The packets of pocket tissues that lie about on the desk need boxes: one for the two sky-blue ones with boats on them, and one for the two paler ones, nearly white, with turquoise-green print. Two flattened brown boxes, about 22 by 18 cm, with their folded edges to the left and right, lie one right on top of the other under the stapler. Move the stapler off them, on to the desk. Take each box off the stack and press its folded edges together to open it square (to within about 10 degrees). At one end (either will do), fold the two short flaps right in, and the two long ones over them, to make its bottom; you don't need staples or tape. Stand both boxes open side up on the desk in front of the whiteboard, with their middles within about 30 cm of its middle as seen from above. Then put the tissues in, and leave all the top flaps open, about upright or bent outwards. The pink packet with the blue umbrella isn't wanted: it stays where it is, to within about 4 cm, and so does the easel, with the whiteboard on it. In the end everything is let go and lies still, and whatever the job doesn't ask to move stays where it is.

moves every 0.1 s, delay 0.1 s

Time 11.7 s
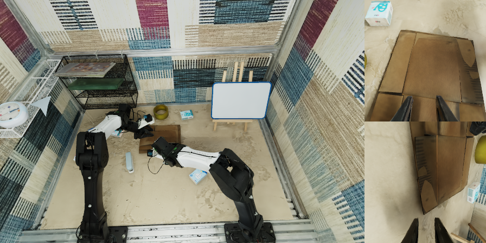C552 R482714369493579561505439579024 L453714397576564512516500401029

R494514498497497492500 L512501499500510491500
R493512498498497493500 L512500498500509491500
R493510498498497494500 L512498498500508491500
R495511498499498495500 L512498498500506491500
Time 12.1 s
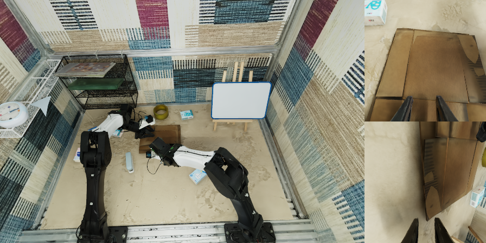C552 R480718370495581559500441581024 L454717399577563508510500400029

R496512498499498495500 L511499499500505492500
R497510498499498496500 L511498498500504492500
R497508498500499496500 L510496498500504492500
R497504499500499497500 L510493498500504492500
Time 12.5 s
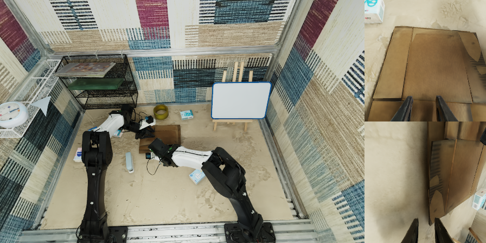C552 R479720370496581558499442581024 L454719399577563506509499400029

R497503499 L510493499501504492500
R497503499 L510493499500504492500
R497503499 L509493498500504492500
R498503498 L509493497500503492500
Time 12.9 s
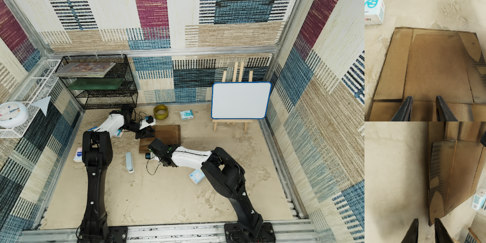C552 R479720370497581559498441581024 L454719399578562506508500400029

R500503498 L507494496500502494500
R502502498 L505495497500501495500
R502501499 L503497498
L502499498
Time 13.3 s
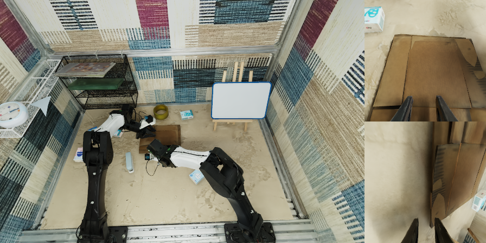C552 R479721369498581558496442581024 L456717399582558505506500400029

hold
hold
hold
L500498501
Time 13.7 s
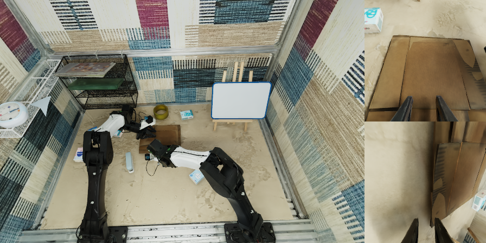C552 R479721369498581558496442581024 L456718398582557504506499400029

L500498501
L500498501
L500498501
L500498500
L500498501
R505501503 L501504502500501501500
R510502506 L501509504
R510502505 L501509504
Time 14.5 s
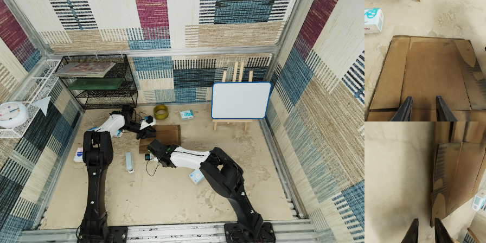C552 R479721369498581558496442581024 L457717399582557504505499400029

R512503505 L500513503
R513501506 L499517501
R512499507 L499517502
R509497506 L499517502
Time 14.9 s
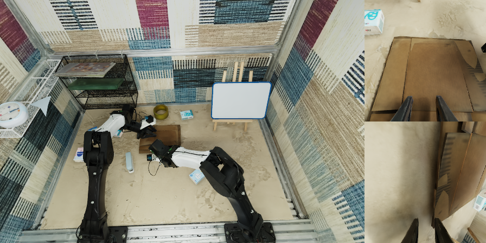C552 R481723370500582558494442581024 L457718399582557504505500400029

R505496507501501503500 L499516502
R502496508501501504500 L499514502
R501496509501501504500 L499513501
R501496510500500503500 L499513501
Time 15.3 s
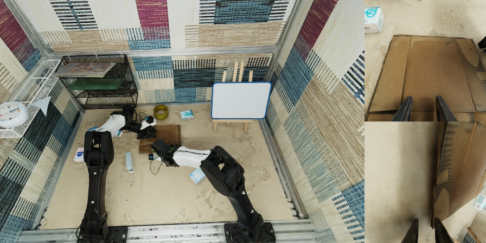C552 R483723371500581558494442581024 L457719399582557504505500400029

R500496508500500503500 L499513501
R499496506500500503500 L499512500
R498496505500500503500 L499507501
R498497504500500503500 L499504501
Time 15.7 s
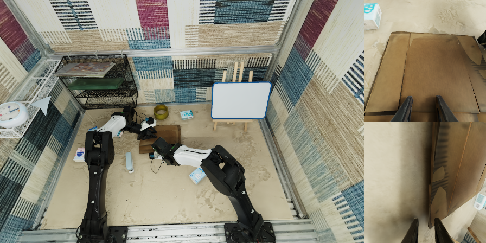C552 R484723373500581558495442581024 L457721399582556503505499400028

R498497504500500503500 L499504501
R498497504500500503500 L499504501
R498497504 L499503500
R499496504 L499503500
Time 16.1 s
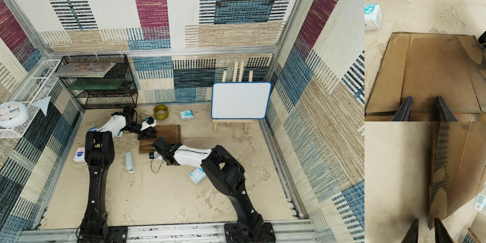C552 R483723373499582558495442582024 L457721399583556503504500400028

R499497503 L499503500
R499497501 L499503500
R499497501 L499503500
R499498500 L499503500
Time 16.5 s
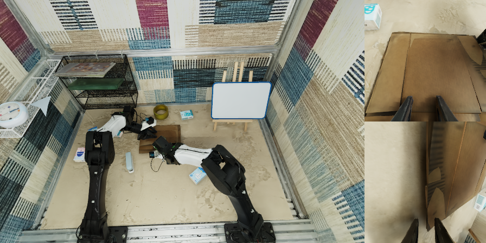C552 R483723374498582558496442582024 L457721400583556503504500400028

R500498500 L499503500
L499503500
L499503500
L499503500
L499503500
R500498502 L499503500
R500497505 L499502500
R500497508 L500502500
R500498509
R501501508
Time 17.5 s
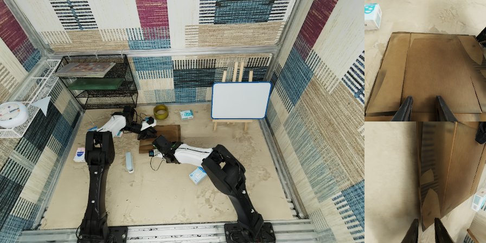C552 R483721375497581559497441581024 L457721400583556503504500400028

R502505506
R502505503
R503504501497500497500
R504502500497500497500
